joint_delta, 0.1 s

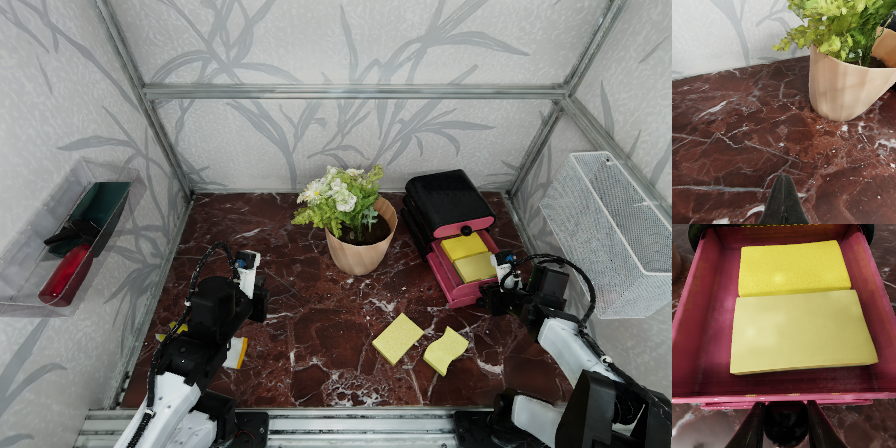R joints -18 66 28 -9 -22 -22, 304 -336 100, 72 16 -68, 21 -98 -1, 31. L joints -15 36 28 -17 2 0, 264 224 208, 86 -28 -43, -30 -95 1, 0. Camera -131 57 882, 64 0 -77, 0 -100 0

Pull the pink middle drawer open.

R487473495455493474494
